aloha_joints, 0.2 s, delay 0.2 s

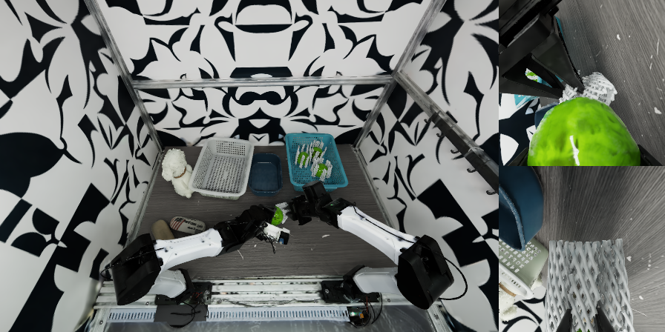R joints 29 76 48 -25 -18 101, 271 -90 122, 34 55 -76, -80 -25 -54, 18. L joints -58 78 43 3 -10 70, 230 -23 150, 57 -62 -55, -55 22 -81, 69. Camera -127 63 907, 63 0 -78, -1 -100 0
[-1.012, 1.364, 0.751, 0.054, -0.167, 1.215, 0.75, 0.515, 1.325, 0.829, -0.438, -0.315, 1.767, 0.20]

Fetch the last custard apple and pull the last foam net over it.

[-1.008, 1.361, 0.751, 0.052, -0.162, 0.256, 0.64, 0.508, 1.310, 0.831, -0.446, -0.344, 1.763, 0.14]
